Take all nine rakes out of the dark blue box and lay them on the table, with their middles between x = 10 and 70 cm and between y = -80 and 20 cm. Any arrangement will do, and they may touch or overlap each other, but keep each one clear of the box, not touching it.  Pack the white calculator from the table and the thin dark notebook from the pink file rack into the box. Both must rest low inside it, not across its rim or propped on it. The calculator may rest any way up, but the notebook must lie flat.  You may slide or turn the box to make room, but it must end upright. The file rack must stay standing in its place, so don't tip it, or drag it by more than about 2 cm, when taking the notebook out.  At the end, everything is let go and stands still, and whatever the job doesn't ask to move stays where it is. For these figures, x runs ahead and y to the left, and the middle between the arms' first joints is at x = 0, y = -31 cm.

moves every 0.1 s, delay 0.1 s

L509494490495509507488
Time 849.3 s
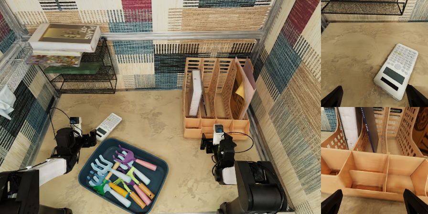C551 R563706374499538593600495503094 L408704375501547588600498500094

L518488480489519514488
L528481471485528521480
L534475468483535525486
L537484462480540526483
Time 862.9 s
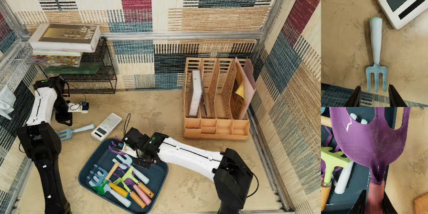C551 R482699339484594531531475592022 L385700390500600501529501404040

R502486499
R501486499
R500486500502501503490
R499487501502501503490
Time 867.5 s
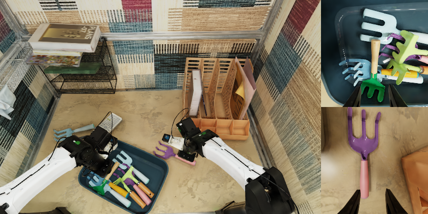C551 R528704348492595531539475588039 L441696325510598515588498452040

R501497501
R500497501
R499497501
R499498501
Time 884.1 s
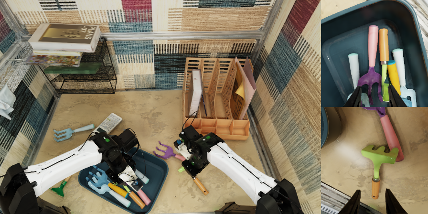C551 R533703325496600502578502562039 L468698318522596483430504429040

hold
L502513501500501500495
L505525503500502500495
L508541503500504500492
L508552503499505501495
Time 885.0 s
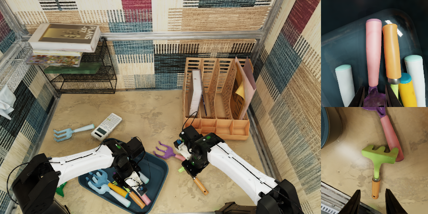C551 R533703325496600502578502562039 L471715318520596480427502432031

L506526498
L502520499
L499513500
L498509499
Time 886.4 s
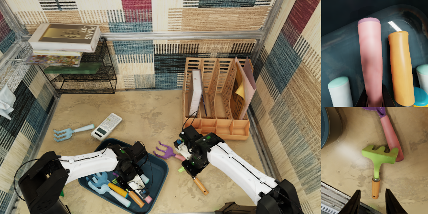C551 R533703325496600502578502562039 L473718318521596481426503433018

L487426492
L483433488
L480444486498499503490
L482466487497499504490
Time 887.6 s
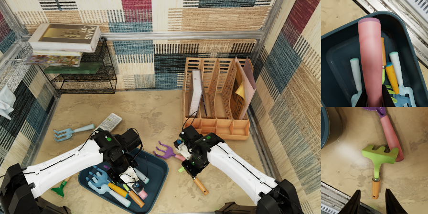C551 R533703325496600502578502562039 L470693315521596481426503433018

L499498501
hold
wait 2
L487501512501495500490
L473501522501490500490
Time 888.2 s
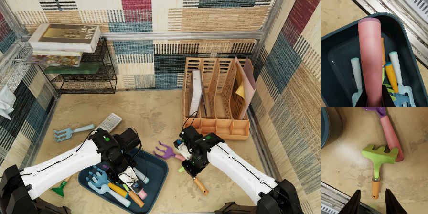C551 R533703325496600502578502562039 L469692315522596481426504433018

L453501536501484501490
L440503541500482502490
L433506542499481503490
L433507541498482504490
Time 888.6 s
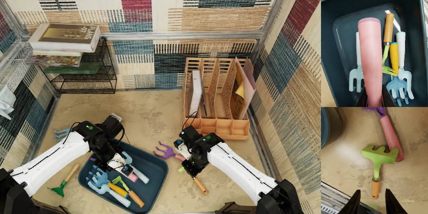C551 R533703325496600502578502562039 L455691329526596489442507419018

L435507541498483504490
L437506544498483503490
L437506547498483503490
L436506546498482502490
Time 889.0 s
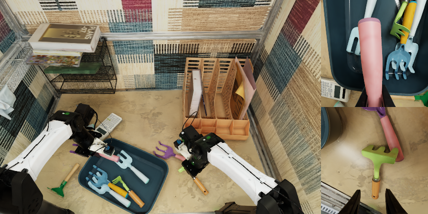C551 R533703325496600502578502562039 L432691344525597496464506407018

L437510545498481502490
L438514545498479502490
R488496495 L445532540497484502490
R477491490501498501500 L451548537497489501490
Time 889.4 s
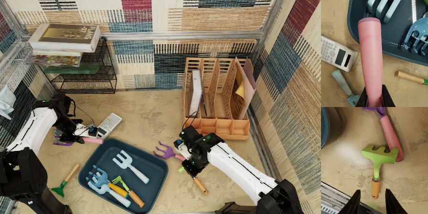C551 R533703325496600502578502562039 L408693362523597503490506401018

R458487481501497501500 L465564526498495500490
R448487474500498501500 L476571521
R442492470498499500500 L487562513
R442498469497501499500 L494554509
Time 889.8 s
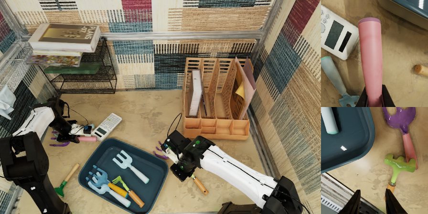C551 R517697319490599505572504569039 L399709367523597502495503400018

R442505470497502499500 L496538506
R441507471498502500500 L497528504
R439510473499502501500 L498520501500500500524
R436510475499501502500 L499517498498500500524
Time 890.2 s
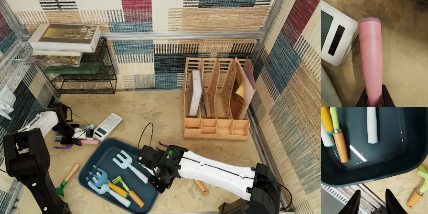C551 R497697308489599501568507573039 L398717370522597505494506400019

R444510480500501502500 L499517495497500499519
R452510484 L500517494496500499500
R473508491 L500505493496500499500
R487506497 L500494492495500499500
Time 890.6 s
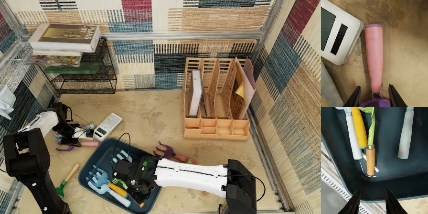C551 R478699300486599499566510575039 L398717371522597506494507400040

R497506502 L500473493496500499500
R499506503 L499454496497500499500
R499506502 L499450496
R499506502 L500452492
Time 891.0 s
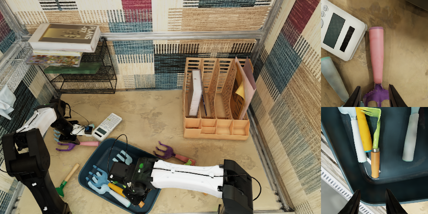C551 R478699300486599500567510574039 L398708373522597506494507400040

R499505502 L502469487496499499500
R499504501 L502483487496500499500
L502493489497500499500
L501495493
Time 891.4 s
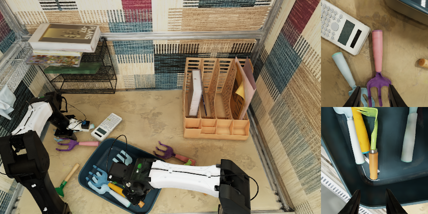C551 R478700300488599501568508573039 L398701371523597503494505400040

L500495495
L500495496
L500495496
L500496498
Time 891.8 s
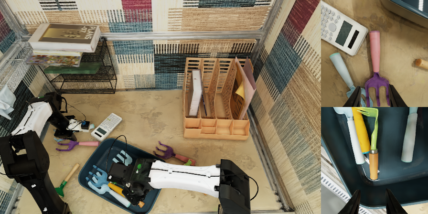C551 R477700300487599501568508573039 L398701370523597503494504400040

L500498498
hold
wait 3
R499513500500499500500
R498526501
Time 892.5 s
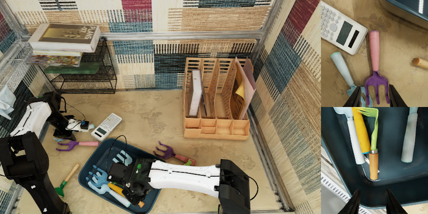C551 R477700300487599501568508573039 L398700370523597503494505400040

R497542502500498500495
R499553502499497499495
R496548503
R493539504
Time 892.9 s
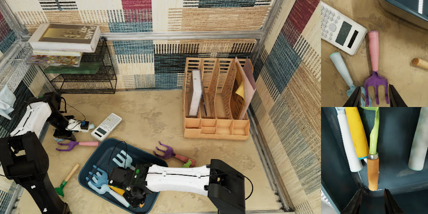C551 R477714300490599501567507574034 L398700369523597503494504400040

R491531504500499503500
R493530503
R498525502
R501520502
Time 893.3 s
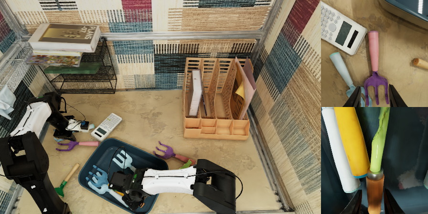C551 R474723301487599501566508574034 L398700369523597503494504400040

R502513502
R503509501
R504508500499499499465
R505508500499499499465
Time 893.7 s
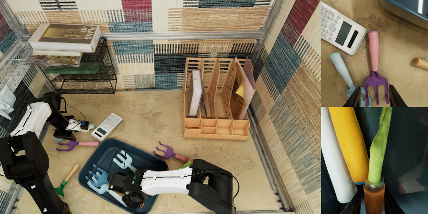C551 R473724301486599502566508574021 L398700369523597503494504400040

R506508500499499499479
R507507500498499498479
R507507500498499498479
R509496506
R513485513
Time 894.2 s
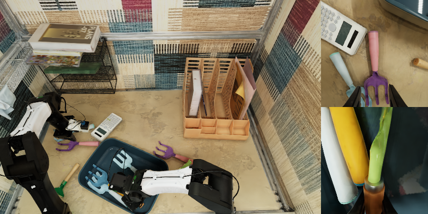C551 R473724301486599502566508575021 L398700369523597503494504400040

R517471517
R519457519
R518435511
R516419503
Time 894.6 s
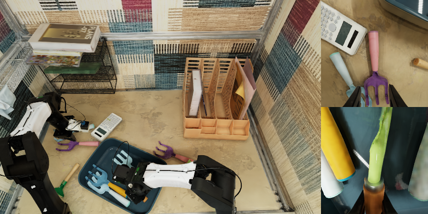C551 R478719308490599500567507574021 L398700369523597503494504400040

R515419496
R519429493
R519455493
R517475493499500497490
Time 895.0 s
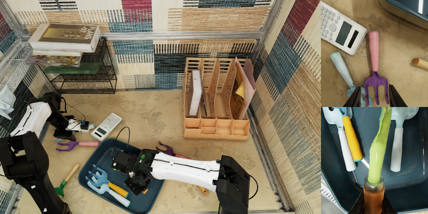C551 R479698308486599502566508574021 L398700369523597503494504400040

R512485494
R508485496
R505485497
R503484498
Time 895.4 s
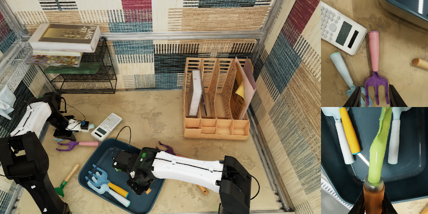C551 R482698307490599500566507574021 L398700369523597503494504400040

R501485498
R499488499
R499493499
R499498499
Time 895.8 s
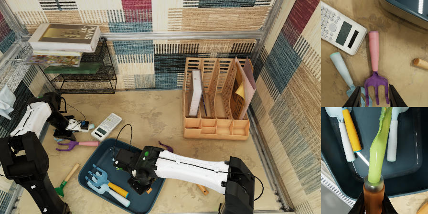C551 R482695307488599501566507575021 L398700369523597503494504400040

hold
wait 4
R514500505499503500490
R528498510499506500490
R551497518499511499490
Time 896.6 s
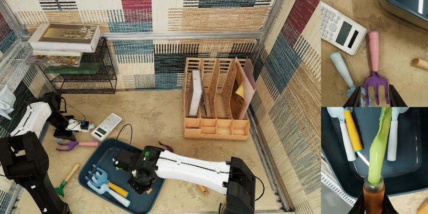C551 R484694307487599501567508574021 L398700369523597503494504400040

R567496524499515499490
R576500525498517498490
R578505523497515497490
R577510520497514496490
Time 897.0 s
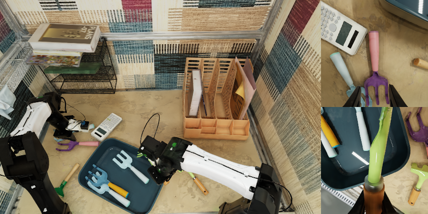C551 R505691317485599504581509558021 L398700369523597503494504400040

R576512519496513496490
R575513517496512496490
R574514517495512497490
R571523515495510497490
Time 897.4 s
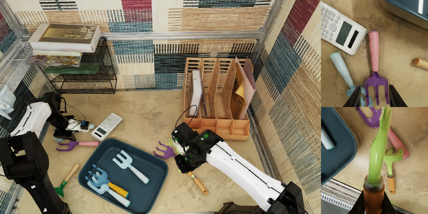C551 R530692326488599506592508538021 L398700369523597503494504400040

R568530514495508498490
R556546511496501499490 L509495490499502500500
R545556513498496500490 L518490480499505501500
R531562512500492501490 L532484463498509501500
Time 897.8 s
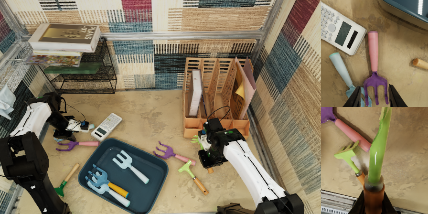C551 R552703329492600502597507523021 L399699367523597502494504400040

R523562513501492502490 L543480451498513501500
R512551512503493502490 L549486443496516502500
R506542512504494502490 L549493440495517503500
R500529509504495502490 L547503439495517504500
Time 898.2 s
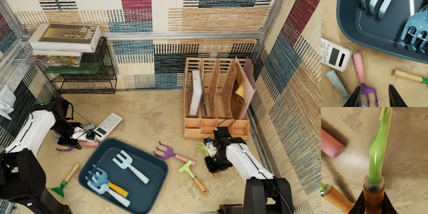C551 R557719331492600500596508527021 L415693351523597500477505403040

R500522505503496502490 L545509440494515504500
R500515502501497502519 L543512441495514505500
R500512498499498502519 L542512445496512505500
R500510496498499502516 L535513454497509505500
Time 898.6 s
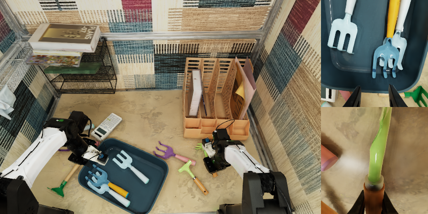C551 R557722334491600504595507530031 L430695333521597492458501409040

R500510493497499501500 L529512464498506504500
R500498492497499501500 L515509482499501504500
R501486492496499501500 L505506495500498504500
R501465492497499501500 L499504503501496503500
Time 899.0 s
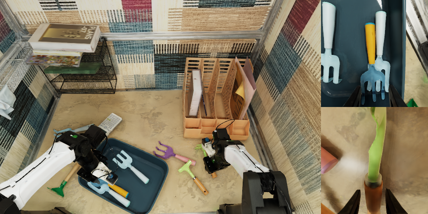C551 R557722334491600504595507531039 L440697320518597486448498415040

R501446495 L498503504501497503500
R500445494 L498503503500498503500
R500455488495500501500 L498503502500498503500
R500478482492500501500 L498503502500499503500
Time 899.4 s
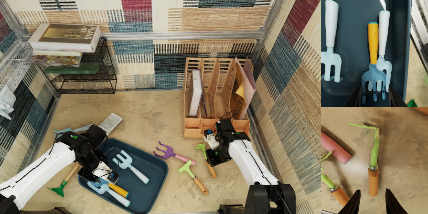C551 R557704337491599509595506531039 L440698321518598488451499413040

R500493482492500501500 L498502501
R500500485493500501500 L499502501
R500500490496500501500
R500500493
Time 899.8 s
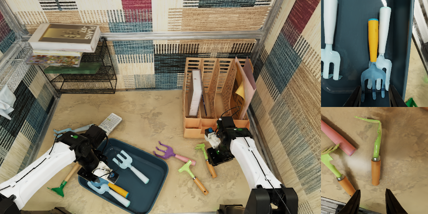C551 R557703334491600504595507531039 L439698321516598489452498413040

R500500495
R500500496
R500500498
R500500499
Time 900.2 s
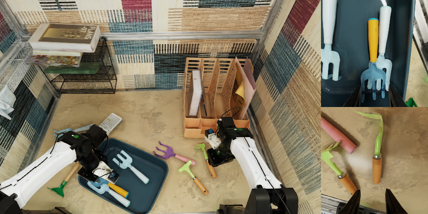C551 R557703333490600502595509531039 L439698321516598488452497413040

R500500499
hold
L503513500500500499493
L505527500500500499493
L506541499499500500490
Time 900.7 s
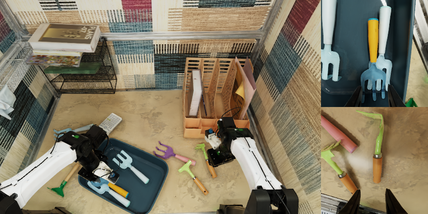C551 R557702333490599502595509531039 L439700321515598488451497413036

L508546501500499499493
L509540503
L509533505503498498500
L509528505504499498500
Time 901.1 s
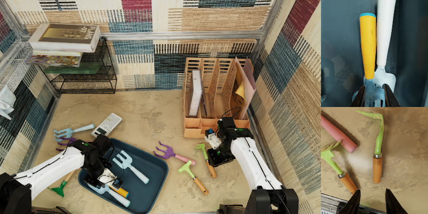C551 R557702333490599502595509531039 L440714319514598485451494413027

L508527504503499498500
L506521503502499498500
L504515503
L503512501
